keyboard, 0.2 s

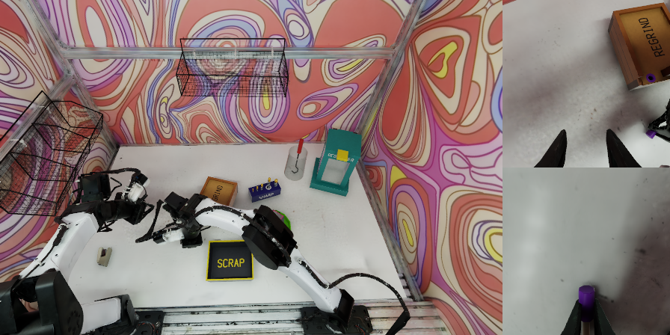R -223 858 365, -29 96 -6, -28 -3 96, 13. L -349 730 441, 33 75 58, 87 0 -49, 35. Camera 874, 0 77 64, 100 0 0

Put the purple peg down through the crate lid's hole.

R> x13 L> x1
